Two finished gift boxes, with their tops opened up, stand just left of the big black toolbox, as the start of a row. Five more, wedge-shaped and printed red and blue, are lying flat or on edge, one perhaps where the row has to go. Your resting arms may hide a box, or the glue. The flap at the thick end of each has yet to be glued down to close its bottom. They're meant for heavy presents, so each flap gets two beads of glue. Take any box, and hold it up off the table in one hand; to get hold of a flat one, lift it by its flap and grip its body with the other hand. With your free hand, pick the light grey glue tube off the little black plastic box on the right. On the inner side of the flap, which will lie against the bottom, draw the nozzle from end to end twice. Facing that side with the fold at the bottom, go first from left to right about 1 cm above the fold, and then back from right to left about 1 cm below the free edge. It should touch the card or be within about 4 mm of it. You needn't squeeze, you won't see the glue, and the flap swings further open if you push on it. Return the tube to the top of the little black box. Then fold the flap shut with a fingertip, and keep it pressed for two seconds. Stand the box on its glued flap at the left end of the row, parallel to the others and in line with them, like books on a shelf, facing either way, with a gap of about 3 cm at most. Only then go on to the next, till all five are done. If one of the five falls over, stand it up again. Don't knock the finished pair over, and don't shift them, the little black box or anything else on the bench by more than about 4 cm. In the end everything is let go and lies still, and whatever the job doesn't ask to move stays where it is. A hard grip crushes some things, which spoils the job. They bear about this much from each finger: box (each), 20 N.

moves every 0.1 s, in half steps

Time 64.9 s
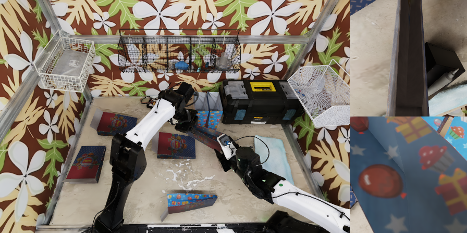C551 R549679356469544584586475545052 L525677374550587501543474586023

hold
hold
hold
hold
hold
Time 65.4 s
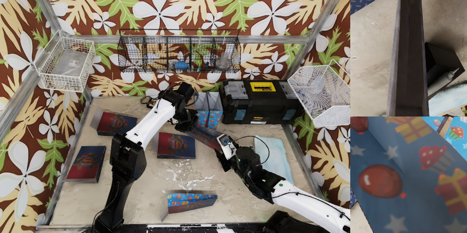C551 R549679356469544584586475545052 L525677374550587501543474586023

R513514496
R531528490
R549528469
R566528451
R569528443493500493500 L491504508503496506500
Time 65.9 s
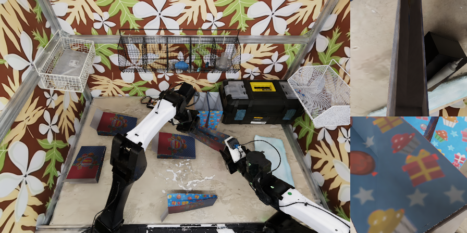C551 R555676353465535587587477544052 L527676372552585499544474586023

R561536442490500492500 L484504511508496511500
R551556442484500489500 L480502512511496514500
R522566451484500489500 L470496512523498524500
R500562465484500491500 L461488511532500533500
R484554477488500492500 L455478512542502539500
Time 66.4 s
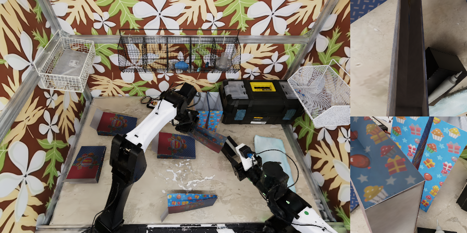C551 R558672345459528587585478547052 L524676373544589506547471584023

R481548483491504494500 L450474517546502541500
R482536491495508497500 L443476524548500542500
R485524495500512500500 L438480529549500544500
R486520499500514500500 L440478539551502544500
R486518499502514500500 L441474543552504541500
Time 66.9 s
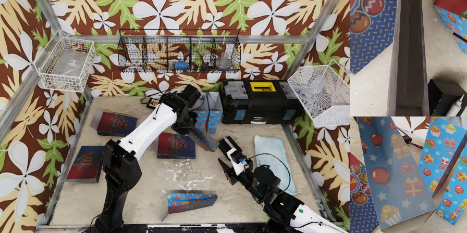C551 R549672341453524585583479552052 L517672373525593526557464573023

R488518500502514500500 L441470547556504541500
R488516500502514500500 L442466549556506539500
R488516500502514500500 L445460555558506538500
R486516501502514500500 L447456558560508538500
R486514501504514499500 L448456562560510538500
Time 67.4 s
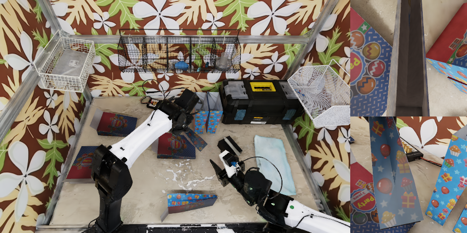C551 R540670339450518585582480553052 L508669377510587549570459558023

R486510501504514499500 L450456562560512538500
R486508499504512499500 L455452567560512538500
R486506499504512499500 L456450571557514536500
R484500499506512501500 L460450574557516536500
R482498499506512501500 L463452576556516539500
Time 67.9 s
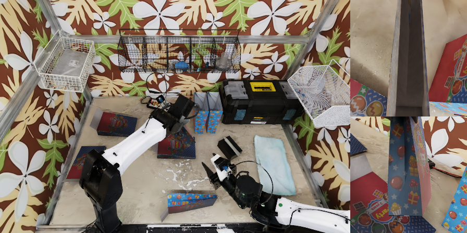C551 R532670337448515584581479554052 L502667383503573569585462536023

R482496499506510501500 L465458579554516539500
R482492499509510503500 L474458582552518539500
R479492498508510501500 L489468583548520542500
R479496496508510499500 L499474584546520543500
R481496497508510499500 L519494584538518544500
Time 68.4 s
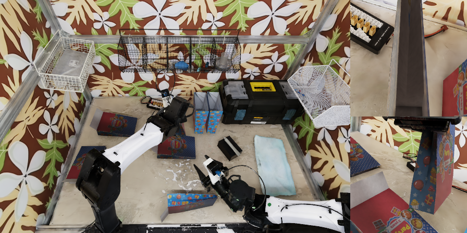C551 R524668334444508583580480556052 L501665393504556583596476512023

R483498497508510499500 L533524583531516547500
R494504501506510497500 L528534568522510541500
R494504499506510497500 L535534559516506534500
R491506497506510497500 L540518554519502525500
R491510497503508495500 L543508549519500517500
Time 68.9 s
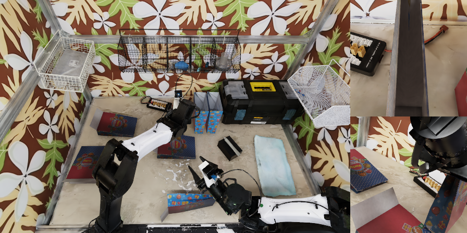C551 R519666331443502582580480557052 L508675402502552585600497500023

R491512497503508493500 L538522542516498511500
R493510497503508493500 L525530536514494508500
R491512496503508493500 L519526537513492504500
R498518500503508491500 L510522531511490504500
R498518498503510491500 L507530525507490505500
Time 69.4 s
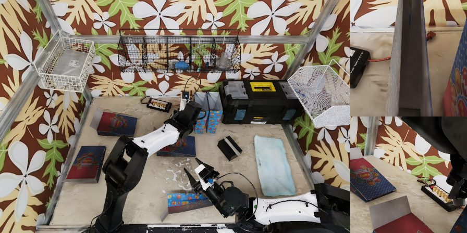C551 R515664329441498580579481558052 L513678405502548588600500498023

R495518497503508491500 L504536520505492505500
R493520495503508491500 L503540518505492503500
R500520500501508492500 L501540516503492504500
R500520500501510492500 L501544514501492504500
R500520498501508492500 L500550512501492506500
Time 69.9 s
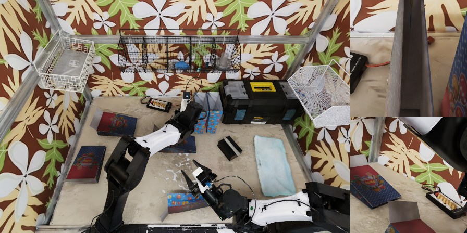C551 R512664327439495579578481559052 L514678406501546589600499499023

R497524496502508489500 L502554510499494506500
R497526496502508489500 L503558508499494506500
R502524502500510488500 L501556506497494507500
R505524505500510488500 L499556504497494507500
R510522508498510488500 L497554505495494507500
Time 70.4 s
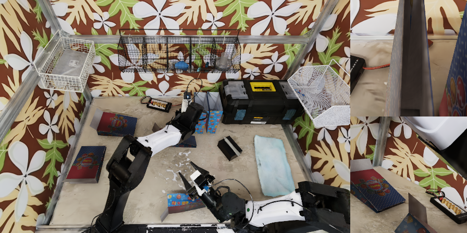C551 R510664325438493578578480559052 L515679407501544590600499499023

R510524508498510488500 L496554503495494507500
R510528508498510488500 L496552503495494507500
R510528508498510488500 L496552503495494507500
R507526507498508488500 L494548501495494507500
R507522505498506490500 L492526501497496505500
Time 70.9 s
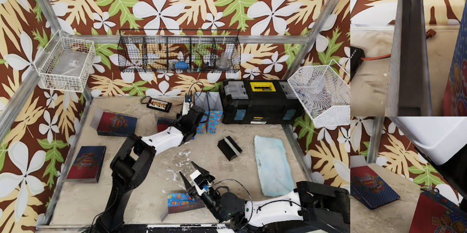C551 R511665326441494580579478557052 L516684407499545589600501500023

R504518501499504492500 L490508502
R502514500499502492500 L492508501
R500512498499500494500 L494508501
R500508500 L496508499
L496508499
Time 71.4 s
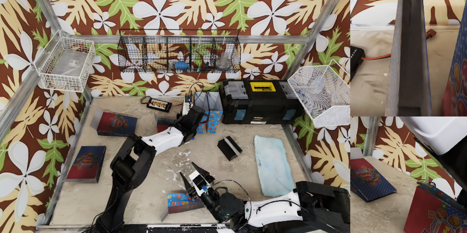C551 R512666326442497581580476556052 L516684407499545589600501500023

L498508498
L498508498
L498506498
L498506498
L498506498
L498506498
L498506498
L498506498
L498506498
L498506500
L498506500
L498506500
L498504500
R514506508494502499484 L499502494498500500522
R529512515489502496484 L498498488498500500522
R540516519485502497492 L502476463502500498513
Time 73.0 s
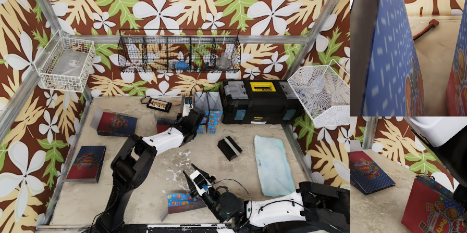C551 R514668327443500582579475556037 L516687406498547588600503500044

R547512522481504497500 L500454441
R527514513486502499500 L498456445
R524520512485500495500 L497444440503498495500
R527528513484500493500 L501430439506498491500
R529520513485500495500 L502426445508500488500
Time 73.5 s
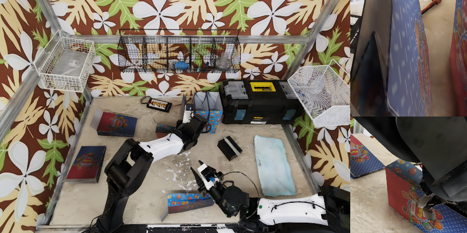C551 R521670331445508583581478555036 L514688394496552586600509499044

R533516514483502497500 L497418462511514492500
R535520516481500495500 L494404481517528491500
R544528520479502494500 L492394491519542493500
R549530522479502494500 L496380503523550490500
R548536520476500492500 L502374514524556488500
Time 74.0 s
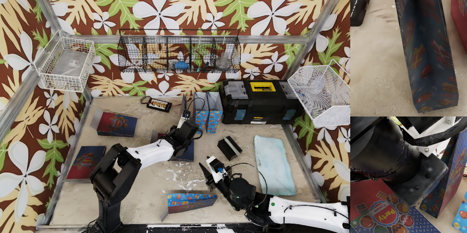C551 R530672337449516584582482554036 L508690385506559581597518481044

R548538520474500490500 L506378513525560490500
R548538518472498491500 L506382513525562491500
R548536518472498491500 L506386513525564493500
R546532518472498493500 L502386514525566493500
R544526517475496494500 L501388514527568493500
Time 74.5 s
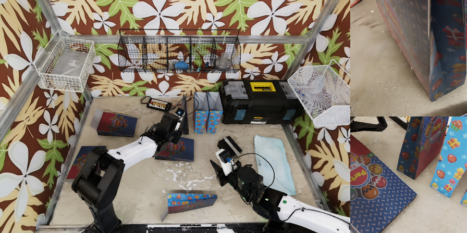C551 R543680343454533583584485552036 L501688386527563572585520451044

R540518517475496496500 L496392513526568495500
R538508520477496498500 L494396509526568497500
R536502520479494498500 L491400508524570500500
R536502520481494497500 L492392512526570499500
R536504520481492497500 L491384520530572499500
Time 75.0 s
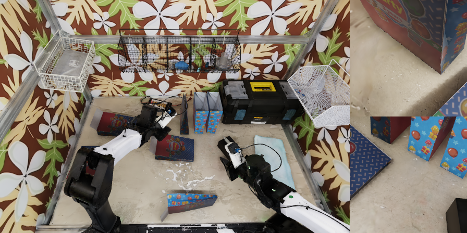C551 R554686348459548578586490551036 L492686387546568557563520425044

R534506520481492495500 L491392520528572499500
R536506520481492495500 L489412516525572502500
R534504520481492495500 L484430511521572504500
R536504522481492497500 L481436506519570507500
R536504522481492497500 L478434504521570506500
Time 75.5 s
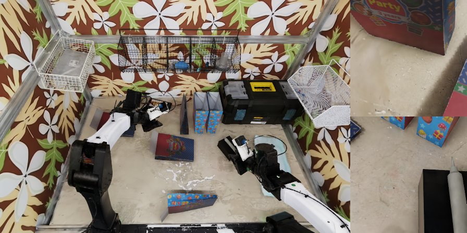C551 R565691354463560571587495550036 L483682391559571538532522408044

R534504520483492497500 L482434501521566504500
R528500517485490497500 L485436497519562503500
R519496515489490498500 L491440494518554501500
R508492511494490499500 L499442492518540497500
R506490509496492499500 L503442491517532495500
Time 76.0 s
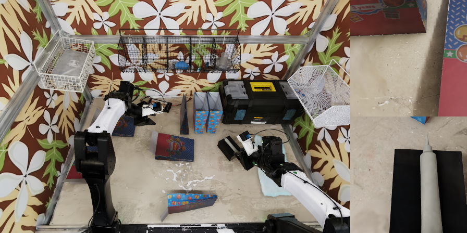C551 R572694357464568563586498551036 L478681391563576519503522403044

R508490509496494499500 L502440498517528493500
R512488512 L501438508519526493500
R512488512498496500500 L498440511521524492500
R510490512498496500500 L497444509519522493500
R508488513496496501500 L499444508519522493500
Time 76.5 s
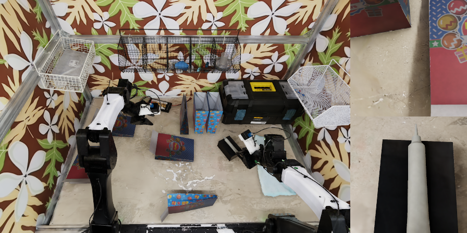C551 R575695358465571561586499551036 L475681391563577511490522403044

R506486511 L502442510519518491500
R502484510 L506444509519514491500
R499484506 L510444508518510489500
R497484505 L510444512520506488500
R497484507 L511444514520504488500
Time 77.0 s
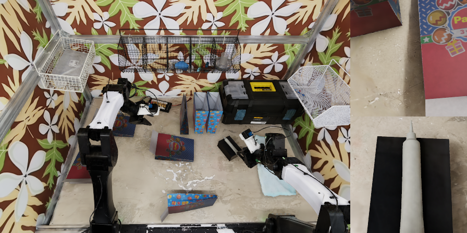C551 R576696359464572559586500551036 L474680390563578507484521404044

R497484507 L511444516520504488500
R497484507 L509446517520504488500
R497484507 L506454513517502491500
R498490502 L505470507511500494500
L502478502508500499500
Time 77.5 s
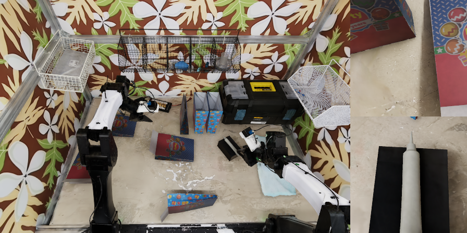C551 R575693360463571560585500552036 L476676392567574510484528405044

L502480500506500501500
L502486498
L500494498
hold
L500504500
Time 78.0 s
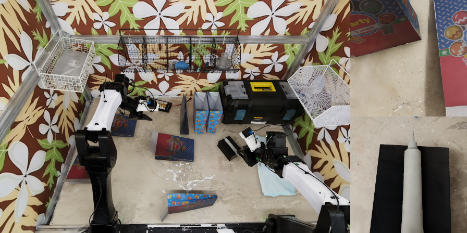C551 R575694359463572559585500553036 L476673392567573513484530406044

L500504500
hold
L500504500
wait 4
L500504500
L498504500
L498504500
L498504500
L500506500
L500506500
R472494493504500499540 L497506492493488495536
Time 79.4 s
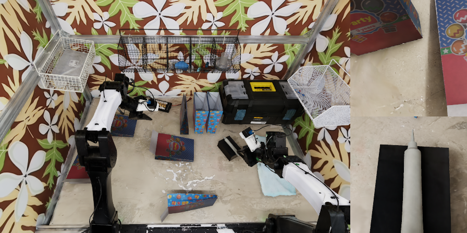C551 R575693359463571559585500553046 L475673392567573513485531406053

R442490484508502501540 L493504485486474492536
R447492485506502501524 L495502483486474492518
R446498483506508501500 L492488489488468492500
R449500487506514501500 L489482494490462490500
R455504488506512501500 L489488494490466492500
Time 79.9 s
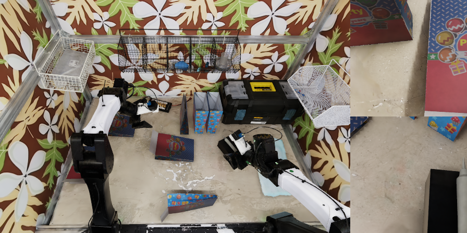C551 R561690355459568561582498557079 L475675388567573515500521402080

R451496488509514503500 L485490495488462492500
R450492493511516502500 L483490497488460490500
R456494494510514500500 L483496495488464492500
R454492494511514502500 L483494495488462492500
R453490496513518504500 L483492497488460490500
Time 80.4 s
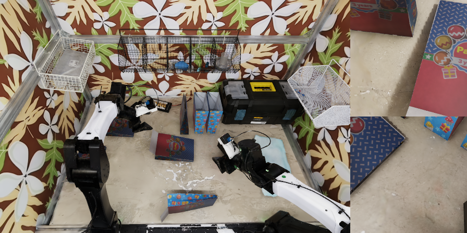C551 R549687351458564565582496557079 L474675385566572522520511403080

R459492497513516502500 L485494497490466492500
R451490497513514504500 L483492497490462492500
R447490499515516503500 L483492495488460492500
R456490502513516504500 L483494495490464492500
R446480504515514505500 L483492497490462492500
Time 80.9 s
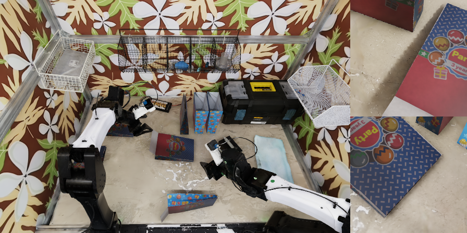C551 R536687346458560568582493557079 L473674381563572529540502408080

R441468509520516509500 L481494497488458490500
R447466510520516509500 L483496497490464492500
R440466505520512509500 L481496495488462492500
R438466505522514510500 L481494495488460492500
R444468506520514509500 L483496497490464492500
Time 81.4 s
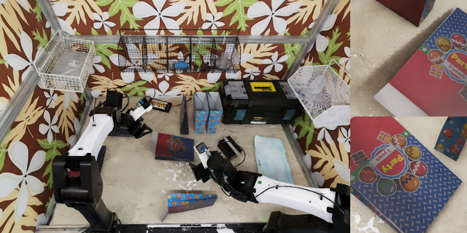C551 R523684344457553573582490556079 L471674378560573534558491419080

R438468503520512511500 L483496495490462492500
R436466503522512510500 L483496495488460492500
R440470505520512511500 L483498495490464492500
R435470499522510510500 L485496495490462492500
R433468500524510512500 L485498495490460492500
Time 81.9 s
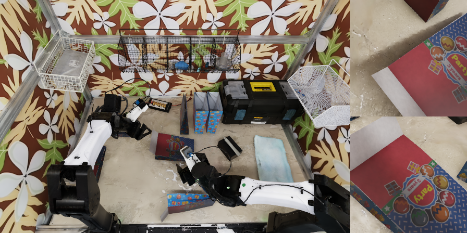C551 R510680341455545577582487556079 L469674375555574540573482434080

R439470499522510510500 L487498496491464494500
R435472498523508512500 L487496494490464492500
R432470496524508512500 L487498494490462492500
R438474497522508510500 L488500492490466492500
R432476494524506508500 L488500492490464492500
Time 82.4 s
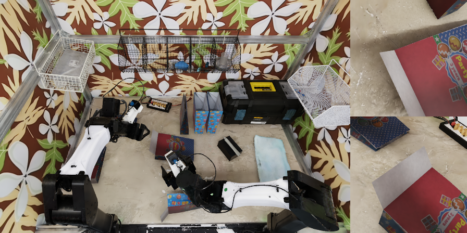C551 R496678339452534581582484556079 L466674372549576544584474452080

R430476492526506510500 L488498492488462492500
R436478493524506508500 L490500492491466494500
R435482489524504508500 L488500492491464494500
R437482491524506510500 L488504490488464492500
R437484491524506510500 L488504490489464494500
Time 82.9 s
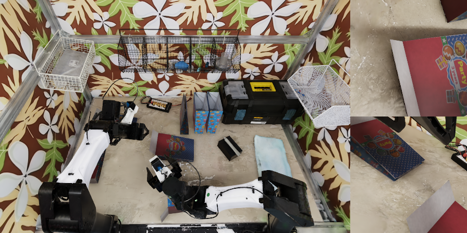C551 R481675336449522583581480555080 L465673370543577547590467472080

R458490491518506507500 L491504494493474495500
R470490493516506507500 L491506494493478495500
R473490495514506508500 L490506492493480497500
R468496493513506506500 L490508492493480497500
R472502491511504504500 L492506491493482497500
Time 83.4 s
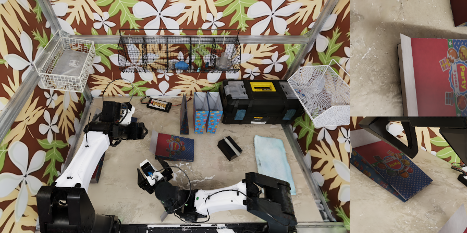C551 R474674334448514584581478554080 L464673369539578548592464484080

R479504494511504502500 L495506493496484499500
R483504495509504503500 L495506495496486499500
R481504495509504504500 L495506495498488498500
R481506493507504503500 L493506495498488498500
R482508491507504503500 L495504493498488498500
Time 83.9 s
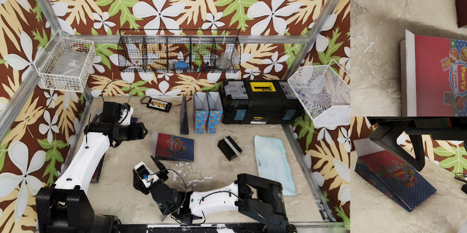C551 R470673334447510584581476554080 L463674368537579548592462491080

R489508494505506503500 L495504495498490500500
R495508495504506501500 L495504497500494500500
R498510498502506502500 L498506498
R500512498 L496506499
R500512498 L496504499
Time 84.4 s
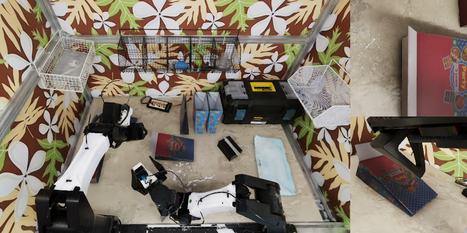C551 R469673333447508584581476553080 L463674367536580548592462494080

R500512498 L496502501
R499512496 L499498504
R500506498 L499498506
L499498506
L501498504
